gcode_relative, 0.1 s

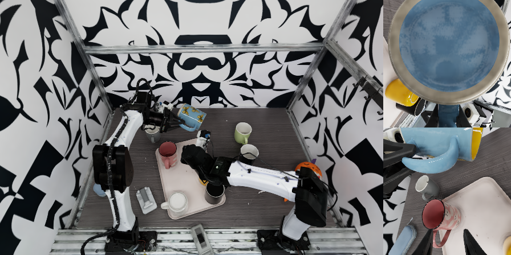R 309 73 206, 79 31 -52, 1 -86 -50, 40. L 413 103 255, 4 -95 -31, 7 -31 95, 17. Camera -119 64 893, 62 -1 -78, -1 -100 0

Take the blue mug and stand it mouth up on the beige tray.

T1 G91 G1 X7.0 Y-18.9 Z8.6 A6.5 B0.5 C0.4 S40.3
T2 G91 G1 X0.0 Y0.0 Z0.0 A0.0 B0.0 C0.0 S0.0
